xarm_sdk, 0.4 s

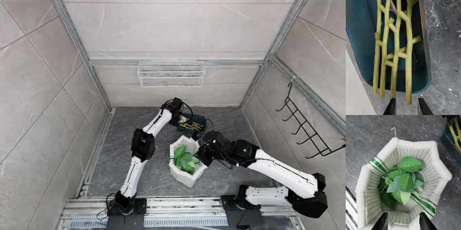R 183 -69 249, 41 44 -80, 72 -69 -1, 37. L 488 7 117, 34 -27 -90, -83 36 -42, 25. Camera -127 77 902, 65 -3 -76, -4 -100 1
right.set_servo_cartesian([183.4, -68.6, 249.2, -179.5, -36.9, 45.7])
right.set_gripper_position(339)
left.set_servo_cartesian([488.3, 7.0, 117.2, -154.9, -5.6, -116.2])
left.set_gripper_position(231)

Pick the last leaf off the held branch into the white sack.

right.set_servo_cartesian([183.6, -68.8, 249.3, -179.6, -36.9, 45.7])
right.set_gripper_position(347)
left.set_servo_cartesian([471.8, 23.4, 174.2, -152.9, -5.2, -115.9])
left.set_gripper_position(241)
